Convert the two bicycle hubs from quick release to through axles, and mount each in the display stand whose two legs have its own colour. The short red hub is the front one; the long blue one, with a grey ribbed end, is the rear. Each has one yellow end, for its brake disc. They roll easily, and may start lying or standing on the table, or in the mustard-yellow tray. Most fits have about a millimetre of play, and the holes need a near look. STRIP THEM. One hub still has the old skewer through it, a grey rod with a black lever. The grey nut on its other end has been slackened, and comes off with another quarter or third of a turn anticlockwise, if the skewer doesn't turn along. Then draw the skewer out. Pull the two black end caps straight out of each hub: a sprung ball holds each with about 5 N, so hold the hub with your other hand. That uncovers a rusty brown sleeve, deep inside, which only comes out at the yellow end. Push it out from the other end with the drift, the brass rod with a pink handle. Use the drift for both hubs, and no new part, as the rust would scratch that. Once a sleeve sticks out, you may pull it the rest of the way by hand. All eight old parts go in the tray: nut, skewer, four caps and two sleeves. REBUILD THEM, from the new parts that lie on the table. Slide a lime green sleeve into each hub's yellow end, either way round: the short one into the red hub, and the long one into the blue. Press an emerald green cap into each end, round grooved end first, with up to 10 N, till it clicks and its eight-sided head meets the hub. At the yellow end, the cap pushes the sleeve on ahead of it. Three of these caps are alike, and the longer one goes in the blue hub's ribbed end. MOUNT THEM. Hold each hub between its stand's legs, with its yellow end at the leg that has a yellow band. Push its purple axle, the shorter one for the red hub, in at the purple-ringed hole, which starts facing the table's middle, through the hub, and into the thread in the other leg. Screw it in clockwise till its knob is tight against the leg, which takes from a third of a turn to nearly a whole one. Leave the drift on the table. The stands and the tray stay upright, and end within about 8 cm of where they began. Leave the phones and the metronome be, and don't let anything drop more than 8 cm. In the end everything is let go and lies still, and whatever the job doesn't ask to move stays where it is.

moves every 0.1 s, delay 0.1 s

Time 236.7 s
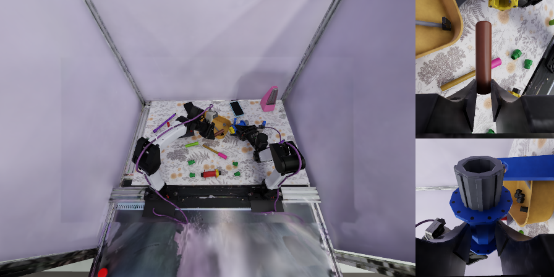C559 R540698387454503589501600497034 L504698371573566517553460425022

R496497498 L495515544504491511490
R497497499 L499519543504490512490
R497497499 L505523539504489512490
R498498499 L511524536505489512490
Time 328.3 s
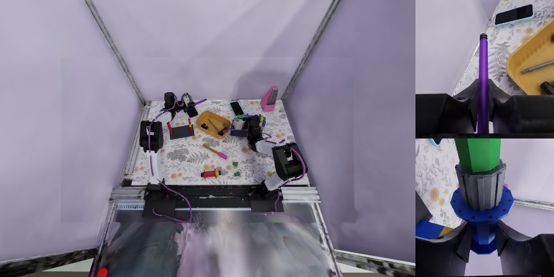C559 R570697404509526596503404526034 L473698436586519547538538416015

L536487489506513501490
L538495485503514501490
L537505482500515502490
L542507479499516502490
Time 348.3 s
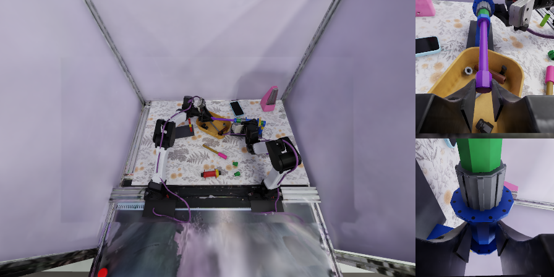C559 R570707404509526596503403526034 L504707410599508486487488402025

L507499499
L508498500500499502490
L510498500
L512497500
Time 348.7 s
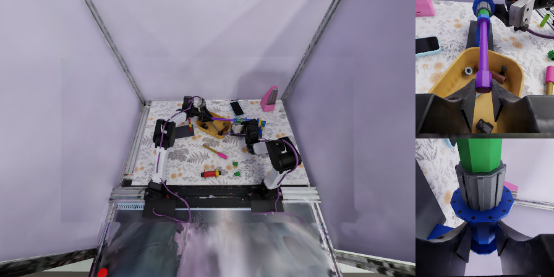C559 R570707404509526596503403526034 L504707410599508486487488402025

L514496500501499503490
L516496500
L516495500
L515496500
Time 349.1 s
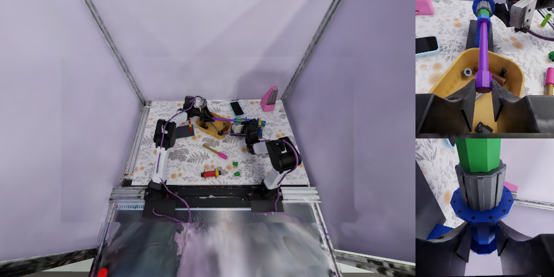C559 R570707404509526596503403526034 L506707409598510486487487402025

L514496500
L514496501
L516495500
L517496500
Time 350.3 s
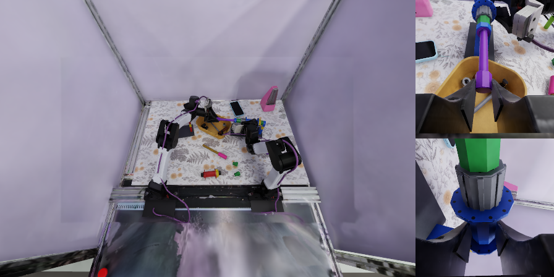C559 R570707404509526596503403526034 L514706408598512487488487402025

L517498501
L517498501
L518499501
L518499501
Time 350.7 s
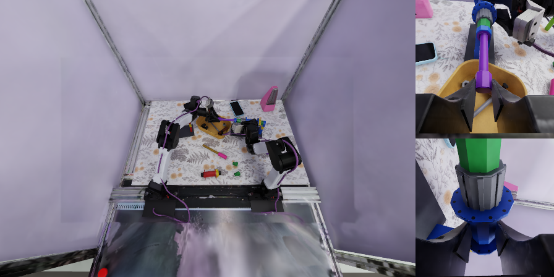C559 R570707404509526596503403526034 L516706408598512487489487401025

L517500501
L519500501
L521500500
L521500500
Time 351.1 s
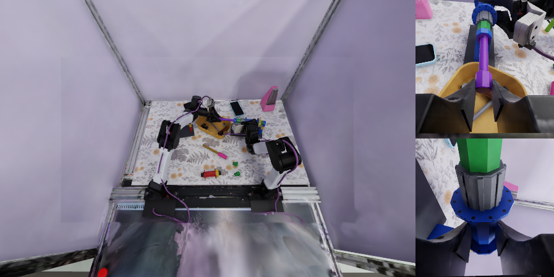C559 R570707404509526596503404526034 L518706408598512487489487402025

L520501500
L520501500
L520501500
L521501500
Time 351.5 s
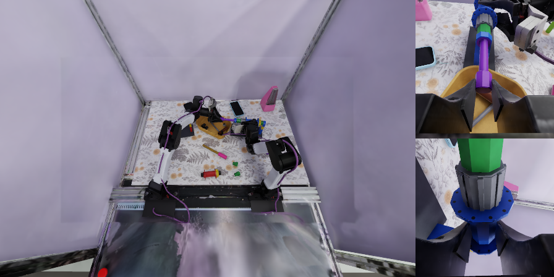C559 R570707404509526596503404526034 L520705407598512487489487401025

L521501500
L521501500
L521501500
L521501500
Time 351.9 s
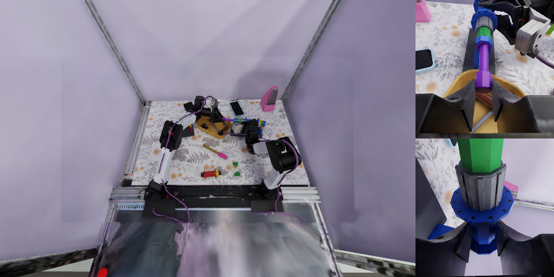C559 R570707404509527596503404526034 L523705407598512487489487402025

L520501500
L520501500
L520501500
L520501500
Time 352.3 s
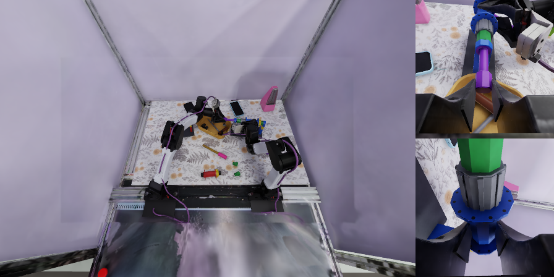C559 R570707404509527596503404526034 L525706407598512487489487402025

L521501500
L520501500
L519501500
L519501500
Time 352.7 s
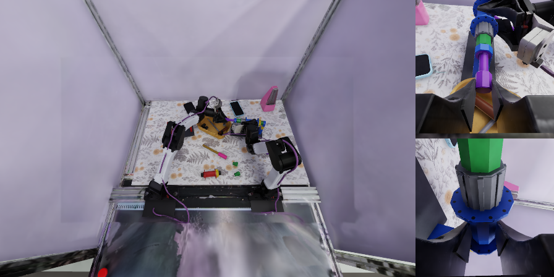C559 R570707404509527596503404526034 L528706406598513487489487402025

L520500500
L520500500
L520500500
L519500500
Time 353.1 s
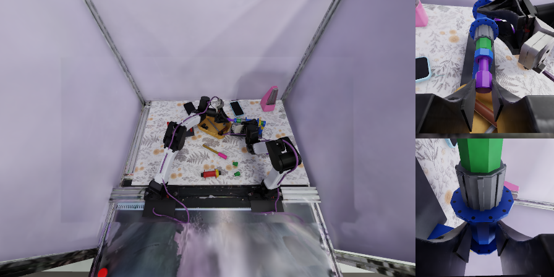C559 R570707404509527596503404526034 L531706406598513487488487402025

L518500500
L519500500
L519500500
L517500500
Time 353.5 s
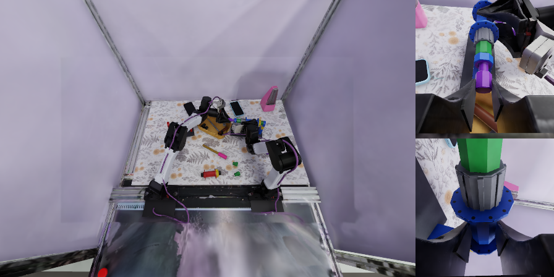C559 R570707404509526596503404526034 L533706406598513487488487402025

L514500500
L512500501
L511500501
L511500501
L511500501
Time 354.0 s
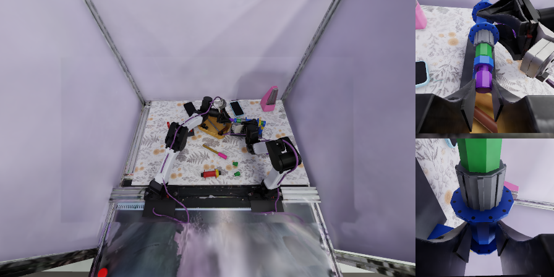C559 R570707404509526596503404526034 L535706406598513487488487402025

L510500501
L510500501
L510500501503500498490
L510500501503501498525
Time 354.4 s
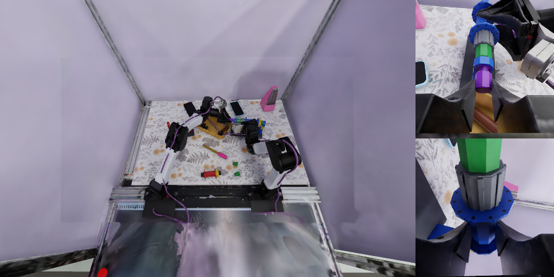C559 R570707404509526596503404526034 L535706406598513486488486402025

L510500501503501498525
L509500501503500498523
L505504501
L498507504
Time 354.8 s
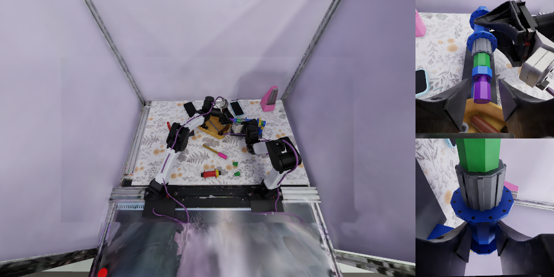C559 R570707404509526596503404526034 L538704404598511485486490402049

L494509506498498501500
L495509504497498502500
L492506505498498500500
L489503506498498498500
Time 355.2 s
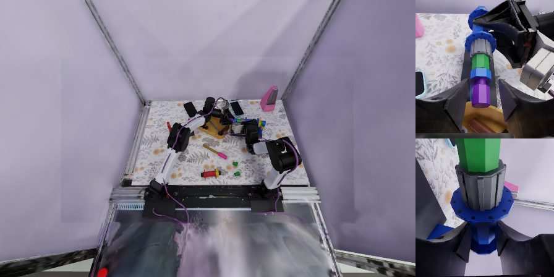C559 R570707404509526596503404526034 L539705404598510484486490402049

L490503505498498497500
L489504502498499495500
L490502500498500494500
L491501498498500493500
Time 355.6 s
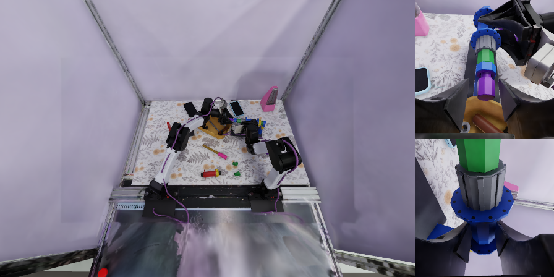C559 R570707404509526596503404526034 L537706406599507487488489401049

L491499498499501492500
L493500497487501496500
L494501497474501500500
L495502496463502504500
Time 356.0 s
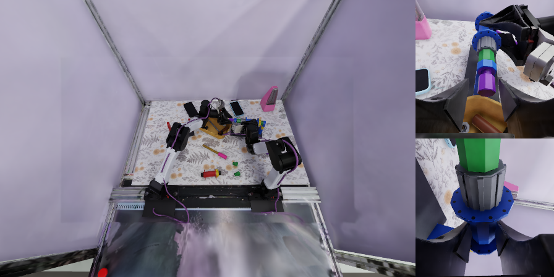C559 R570707404509526596503404526034 L536706407599501488489484402049

L497498497457502505500
L497493499456502505500
L497491498454502506500
L497493498453502506500
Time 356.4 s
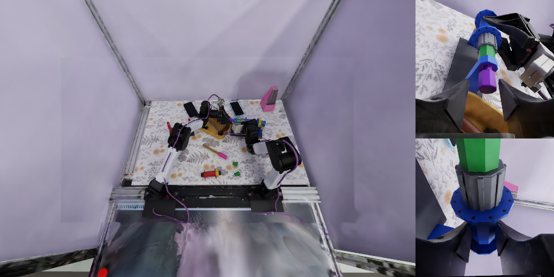C559 R570707404509526596503404526034 L535707406599500488490449415049

L496495498452502507500
L497496498451502507500
L496496498451502508500
L496495499451501508500
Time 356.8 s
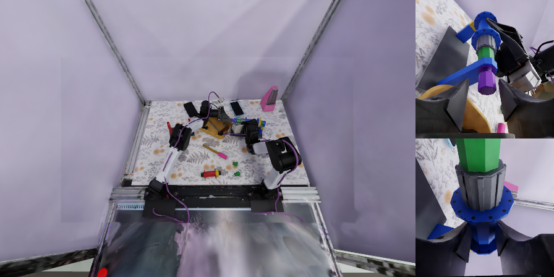C559 R570707404509526596503404526034 L535707406599499488493417445049

L496494499451501507500
L497493500465501505500
L497493501478501503500
L498492501490501501500
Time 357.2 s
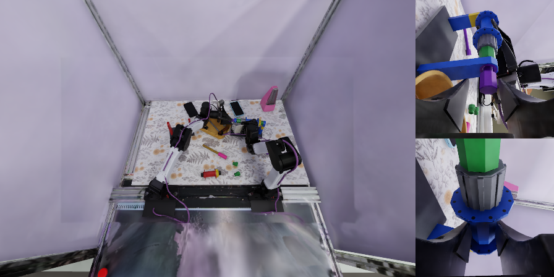C559 R570707404509526596503404526034 L535708406599500488498401484049

L497491501496501500500
L497491501
L497492501
L498493501
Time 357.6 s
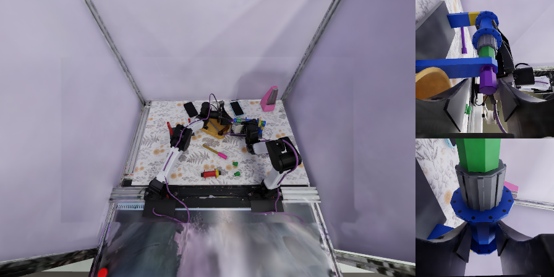C559 R570707404509526596503404526034 L535707406599500488499400491049

L498495501
L499497500
hold
hold
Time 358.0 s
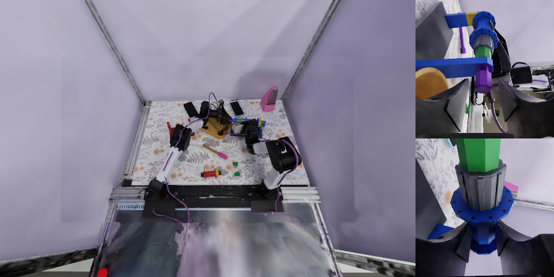C559 R570707404509526596503404526034 L535706406599500487499400490049

hold
L501500500500500500460
L501500500500500500460
L500499500500500500464
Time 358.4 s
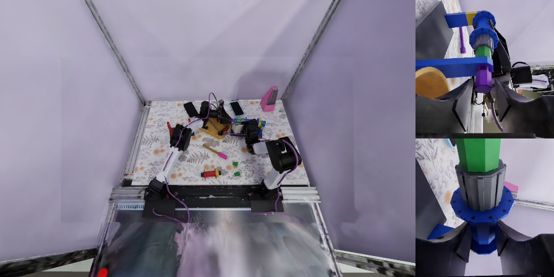C559 R570707404509526596503404526034 L534706406599500487499400490030

L500499500500500500478
L500499500500500500478
L501500500500500500478
L503499499
L506499498
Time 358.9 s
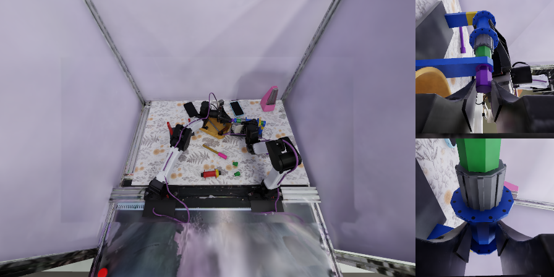C559 R570707404509526596503404526034 L534706406599500487499400490023

L509499497
L510500497
L508500498514500498490
L507500499528500496490
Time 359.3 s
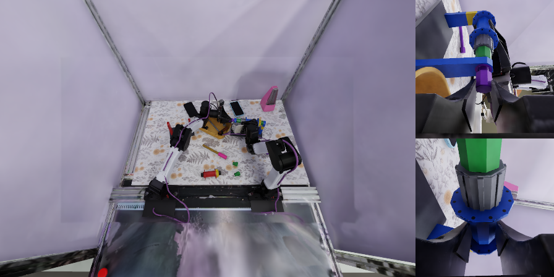C559 R570707404509526596503403526034 L535706406599500487499400491023

L507500498540500494490
L506500498545499493490
L506499498548498493490
L506500498549498493490
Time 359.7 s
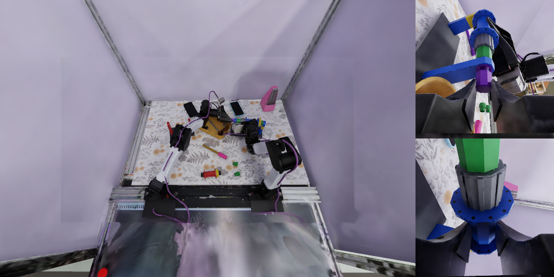C559 R570707404509526596503403526034 L535706406599500485494408460023

L506500498551497492490
L506500499551498492490
L506500499552498492490
L505500499552498492490
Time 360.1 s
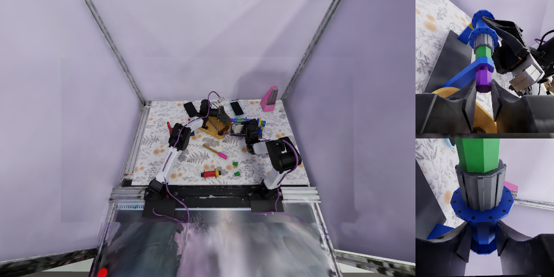C559 R570707404509526596503403526034 L535706406599500485489435425023

L505500498552497492490
L505500499552497492490
L505500499552498492490
L505500499552498492490
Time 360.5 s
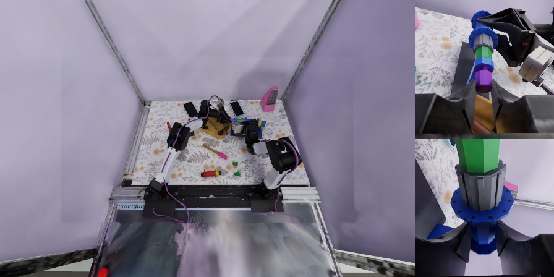C559 R570707404509526596503403526034 L535706406599500485486476404023

L504500499552498492490
L504500499552497492490
L504500499552497492490
L504500499551497492490
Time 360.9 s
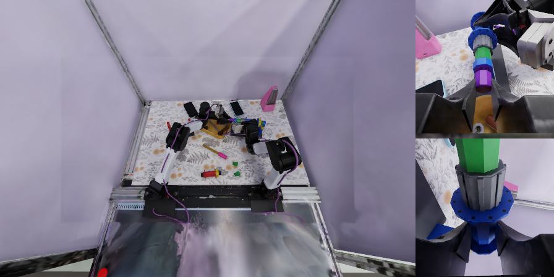C559 R570707404509526596503403526034 L535706406599500485485523404023

L503500499551497492490
L503500499550497492490
L502500500550497492490
L502500500549496493490
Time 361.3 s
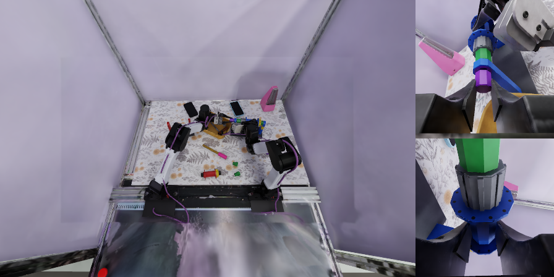C559 R570707404509526596503403526034 L536706405599499484488566426023

L501500500549496493490
L500500500548496493490
L500500500535496495490
L500500500522496497490
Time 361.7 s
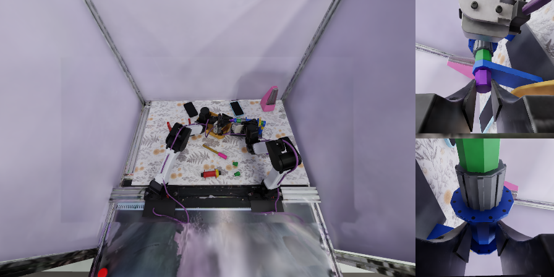C559 R570707404509526596503403526034 L536706405599499483494592462023

L501500500511496498490
L500500500506496499490
L500500500503496499490
L500500500502496499490
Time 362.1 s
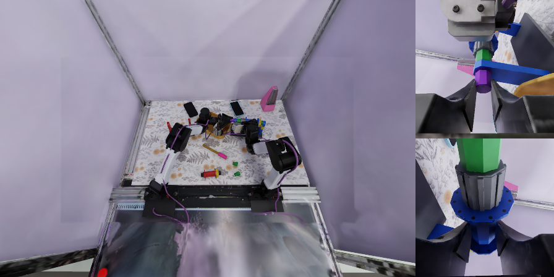C559 R570707404509526596503403526034 L536706405599500483496597475023

L500500500501497500490
hold
hold
L500500500497499501490
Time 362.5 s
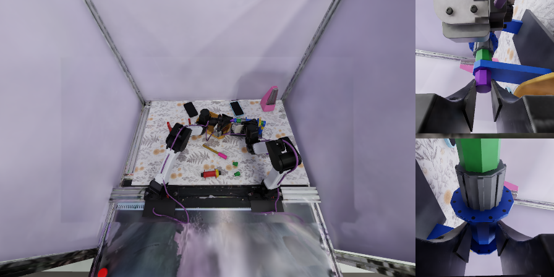C559 R570707404509526596503403526034 L536706405599499485498598478023

hold
L500500500497499501526
L500499500498500501526
L500499500498500500525
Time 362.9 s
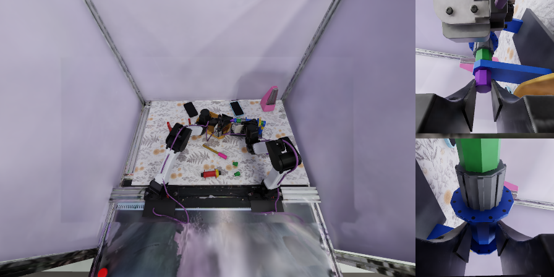C559 R570707404509526596503403526034 L536707406599500487497597477035

L501497497
L501495496
L501495496502503499500
L501495497502502499500
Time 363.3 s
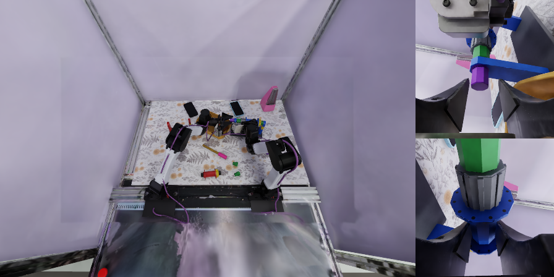C559 R570707404509526596503403526034 L536708406599500489497596474048

L499494498503501499500
L498494499503500499500
L498494499489500500500
L498495499476500502500
L498497499464500504500
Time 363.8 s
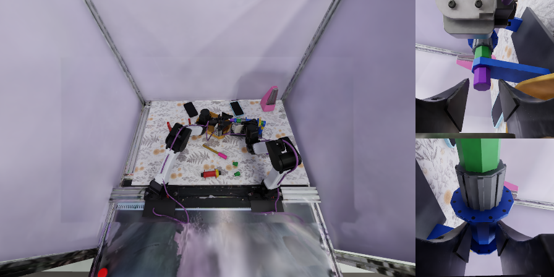C559 R570707404509526596503403526034 L536707406599500489497595470048

L499497499458501505500
L499497500455501506500
L500496501453501506500
L501494501452501506500
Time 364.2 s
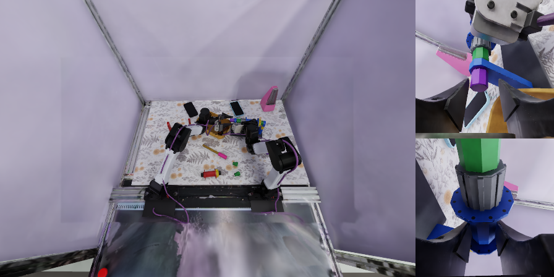C559 R570707404509526596503403526034 L536707405599500488493577437048

L500495501452501506500
L499498502451501507500
L498501502450501507500
L497506504449501508500
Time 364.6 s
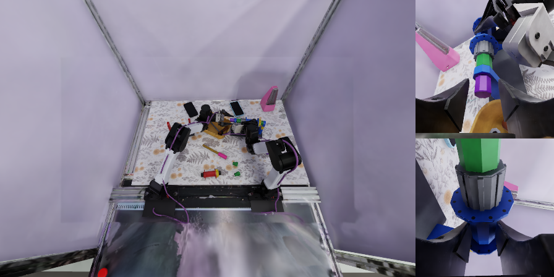C559 R570707404509526596503403526034 L537704404599499488490544411048

L496512504448501509500
L496519505447501509500
L496527504446501510500
L496531503445501510500
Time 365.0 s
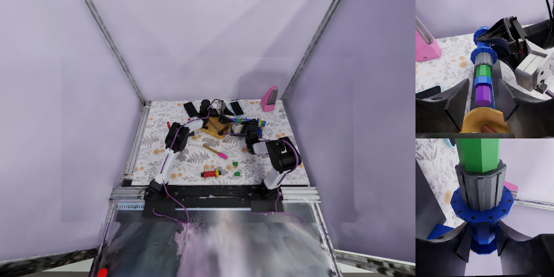C559 R570707404509526596503403526034 L537698404599498487487503401049

L496530503445501510500
L496525504446501510500
L496521505447501509500
L496520505448501509500
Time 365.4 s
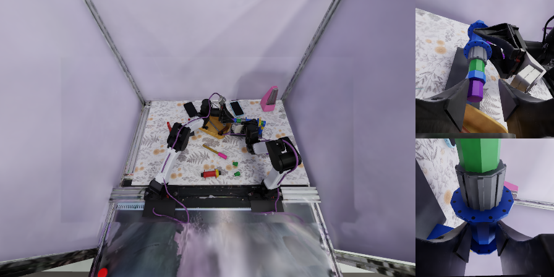C559 R570707404509526596503403526034 L538700404599498487488456411049

L496522503447501509500
L497523500446502510500
L497524498445503510500
L498524495444505510500
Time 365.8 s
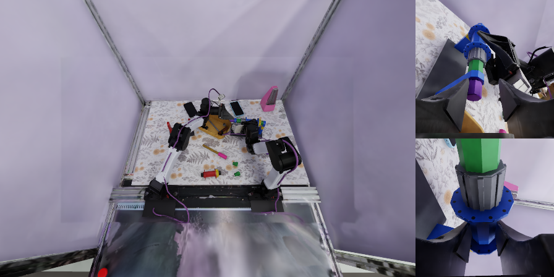C559 R570707404509526596503403526034 L537700408600498493494419441050

L498524492443507509500
L497523490456508507500
L497522488470509505500
L499518486483510504500
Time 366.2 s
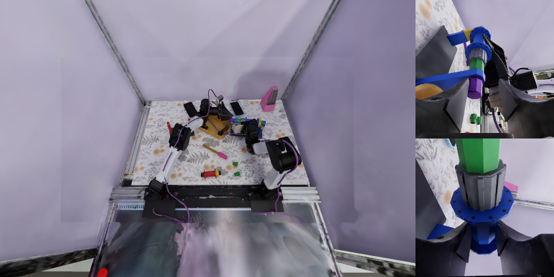C559 R570707404509526596503403526034 L536701410600499496498403475050

L500516486490510502500
L500515486494510502500
L500514486496510501500
L500512489499508501500
